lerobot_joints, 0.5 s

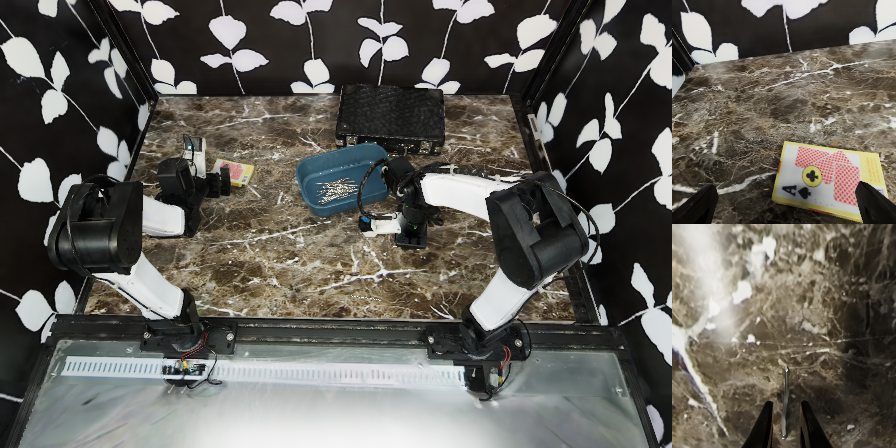R joints 30 93 52 -50 0 -56, 225 -172 24, 0 2 -100, 100 -9 0, 15. L joints 4 92 25 45 1 9, 403 324 80, 92 4 -40, -1 -99 -12, 95. Camera -193 -35 842, 50 3 -87, 3 -100 -2
{"right_j1.pos": 29.9, "right_j2.pos": 92.8, "right_j3.pos": 52.3, "right_j4.pos": -49.7, "right_j5.pos": -0.3, "right_j6.pos": -56.0, "right_grip.pos": 16, "left_j1.pos": 3.9, "left_j2.pos": 92.0, "left_j3.pos": 25.1, "left_j4.pos": 44.5, "left_j5.pos": 1.0, "left_j6.pos": 8.9, "left_grip.pos": 100}

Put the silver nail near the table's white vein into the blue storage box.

{"right_j1.pos": 29.8, "right_j2.pos": 94.5, "right_j3.pos": 51.2, "right_j4.pos": -48.4, "right_j5.pos": 0.4, "right_j6.pos": -56.1, "right_grip.pos": 17, "left_j1.pos": 3.9, "left_j2.pos": 92.0, "left_j3.pos": 25.1, "left_j4.pos": 44.5, "left_j5.pos": 1.0, "left_j6.pos": 8.9, "left_grip.pos": 100}
